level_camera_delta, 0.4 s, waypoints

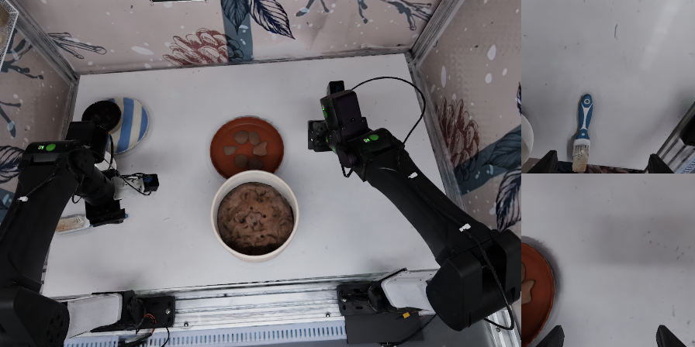R 155 671 375, -3 78 63, 100 -1 7, 67. L -346 696 188, -6 100 -7, 31 -5 -95, 68. Camera 840, -1 93 36, 100 1 0

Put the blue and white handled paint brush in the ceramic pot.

R500500500500500500501 L385541498501515511501
